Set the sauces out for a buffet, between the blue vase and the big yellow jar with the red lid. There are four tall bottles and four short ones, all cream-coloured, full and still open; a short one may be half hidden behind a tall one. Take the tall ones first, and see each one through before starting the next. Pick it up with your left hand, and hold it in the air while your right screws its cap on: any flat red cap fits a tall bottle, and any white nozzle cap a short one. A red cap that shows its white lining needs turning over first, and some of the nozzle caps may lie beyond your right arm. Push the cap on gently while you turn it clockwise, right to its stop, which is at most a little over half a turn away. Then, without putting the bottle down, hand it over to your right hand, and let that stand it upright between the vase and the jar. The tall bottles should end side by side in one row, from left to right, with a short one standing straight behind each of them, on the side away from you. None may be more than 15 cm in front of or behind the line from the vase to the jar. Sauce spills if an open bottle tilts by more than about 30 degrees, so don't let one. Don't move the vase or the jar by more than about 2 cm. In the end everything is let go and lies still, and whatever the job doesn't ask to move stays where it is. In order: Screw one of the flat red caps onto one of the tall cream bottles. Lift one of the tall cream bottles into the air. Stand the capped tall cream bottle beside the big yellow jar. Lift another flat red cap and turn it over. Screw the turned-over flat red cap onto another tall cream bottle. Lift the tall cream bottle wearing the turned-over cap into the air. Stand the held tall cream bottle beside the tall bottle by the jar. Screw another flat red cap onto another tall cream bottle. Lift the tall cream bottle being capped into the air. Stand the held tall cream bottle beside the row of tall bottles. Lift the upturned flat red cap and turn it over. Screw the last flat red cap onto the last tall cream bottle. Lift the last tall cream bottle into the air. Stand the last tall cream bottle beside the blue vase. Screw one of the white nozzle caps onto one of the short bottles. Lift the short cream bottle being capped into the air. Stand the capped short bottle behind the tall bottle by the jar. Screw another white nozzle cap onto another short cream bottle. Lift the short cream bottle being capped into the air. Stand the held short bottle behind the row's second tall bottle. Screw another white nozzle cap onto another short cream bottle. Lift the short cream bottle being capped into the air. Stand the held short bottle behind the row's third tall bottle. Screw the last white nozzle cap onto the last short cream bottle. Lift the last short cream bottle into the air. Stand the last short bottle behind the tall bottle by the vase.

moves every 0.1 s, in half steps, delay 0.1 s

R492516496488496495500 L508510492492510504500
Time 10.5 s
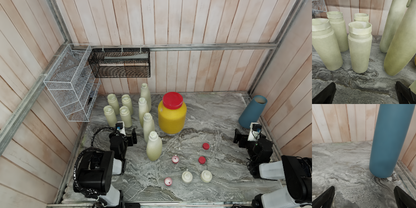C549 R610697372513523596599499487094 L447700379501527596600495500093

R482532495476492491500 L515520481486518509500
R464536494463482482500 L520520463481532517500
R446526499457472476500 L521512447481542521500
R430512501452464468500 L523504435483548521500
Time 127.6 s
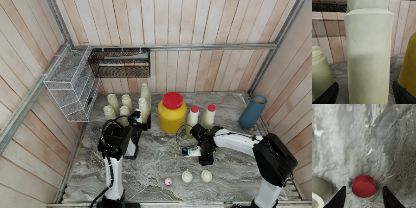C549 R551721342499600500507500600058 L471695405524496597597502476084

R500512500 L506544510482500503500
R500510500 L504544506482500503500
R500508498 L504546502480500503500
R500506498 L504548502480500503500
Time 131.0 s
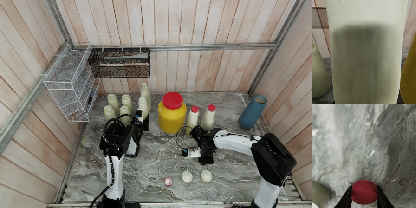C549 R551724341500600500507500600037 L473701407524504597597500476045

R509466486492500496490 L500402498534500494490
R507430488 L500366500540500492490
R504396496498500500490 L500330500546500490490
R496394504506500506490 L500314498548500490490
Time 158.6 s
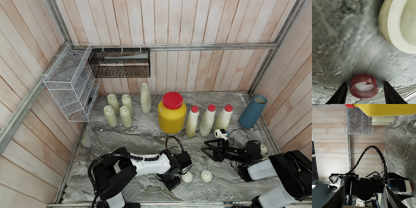C549 R544679340404494527493600500061 L504723314501600500559499420057

hold
hold
hold
L498500500500500502460
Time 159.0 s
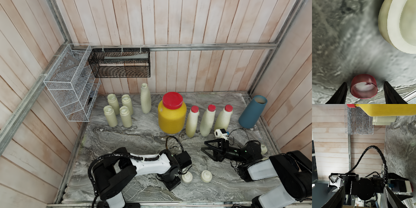C549 R544679340404493527493600501061 L504723314501600500559499419057

L498500500500500502460
L498500500500500502462
L500500500500500502464
L500498500500500500464
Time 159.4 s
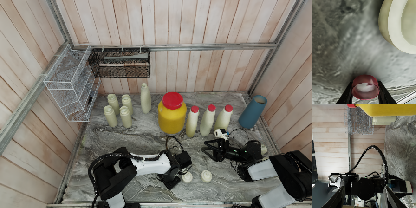C549 R544679340404493527494600501061 L504724314501600500559499419038

L500498502500500500464
R498502498 L492486498498500504490
R498502496500498500500 L486476493496500506490
R494502492500496500500 L506434494496500496490
R489500488500494500500 L530394497497502482490
R485500483500492500500 L563356515501498436490
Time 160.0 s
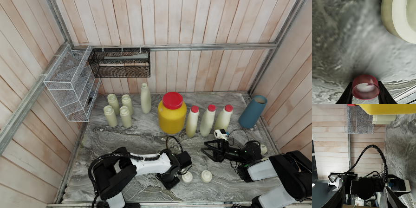C549 R543679340404494526494600501061 L503721313498600498559500419038

R485502479502490498500 L575340526505494398490
R485502479502490498500 L568358531508498379490
R485502479502490498500 L571380529514508375490
R485508479498490498500 L575406524520520383490
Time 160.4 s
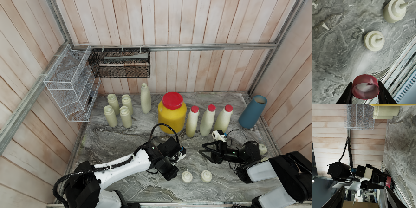C549 R541678336402493520494600503061 L509699318546589504558473423037

R485510479496490498500 L579408526529528388490
R485510479496490498500 L575404526539534394490
R485508479498490498500 L569394527549536400490
R485508479498490498500 L559390523560538407490
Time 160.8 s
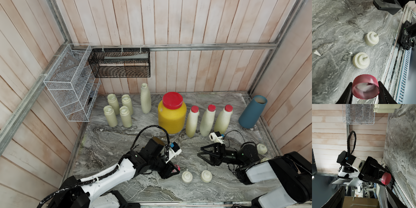C549 R538679333401494516494600502061 L514697321576565505541459419037

R485508479498490498500 L551386518566538413490
R485506479498490498500 L541386514572538418490
R485506479498490498500 L533394510575536426490
R485506479500490498500 L524404507573532434490
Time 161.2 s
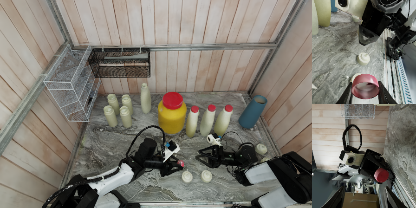C549 R535679329401494510494600503061 L519690324594533504515468406037

R485508481498490498500 L518410501571528441490
R487508483498492498500 L512418499564524451490
R491508486498494498500 L506426498556520459490
R494508490498496498500 L504436496547514468490
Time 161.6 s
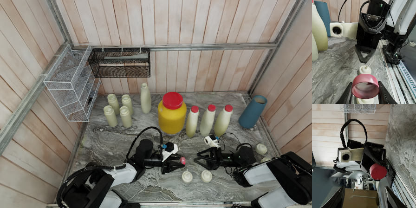C549 R533679326400494506494600503061 L521687326599516500503485401037

R496506494 L502452494535510476490
R498506498 L500462492525508481490
R500506500 L500464494521506485490
R500506502 L498468494517506487490
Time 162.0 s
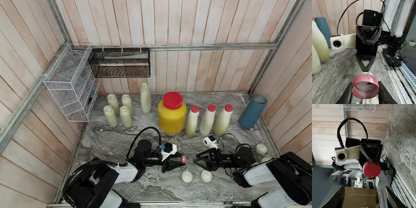C549 R533679325400494505494600503061 L522683326600509498499495400037

R500506502 L498468494516504489490
R500504502 L498470494516504489490
R500504502 L500474494514504491490
R500504502 L500476496512502491490
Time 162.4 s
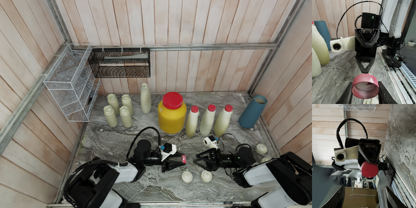C549 R533680325400494505494600503061 L522682326600507497497497400037

L500482498510502494490
L500488500506500496490
L500496500
hold
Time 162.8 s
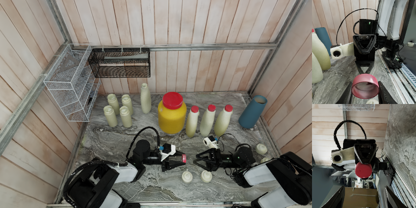C549 R533680325400495505495600502061 L522679325600504496496502400037

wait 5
R494500504498500500500
R488500507498502498500
R472498507
R458492506500504500500
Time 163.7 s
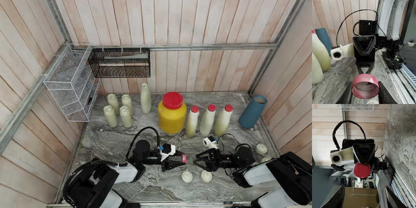C549 R532681325400495504496600501061 L522679325600503496496503400038

R450484508
R448482510502506502500
R457484514502506502500
R461488514502506502500
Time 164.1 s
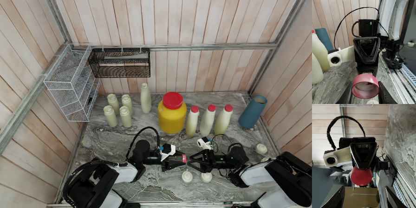C549 R525680323400496502496600501061 L522679325600503496496503400038

R473492513
R479494511500504502500
R488492511
R490492510
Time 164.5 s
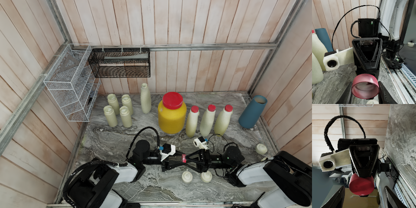C549 R521680324400496503496600500062 L522679325600503496496503400038

R492490508
R492488508
R492488508
R494488508
